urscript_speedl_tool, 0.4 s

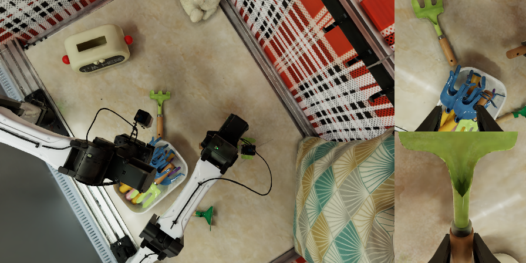R 63 830 2, 3 100 4, -6 5 -100, 23. L -150 717 1, 24 95 20, 91 -15 -38, 39. Camera 892, 0 100 6, 100 0 0

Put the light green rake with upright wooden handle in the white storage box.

speedl(in_tool([-0.001, 0.001, -0.136, 0.17, 0.11, 0.00]), a=5) # right
rq_move(255) # right
speedl(in_tool([0.083, 0.000, 0.042, 0.17, -0.20, -0.38]), a=5) # left
rq_move(137) # left
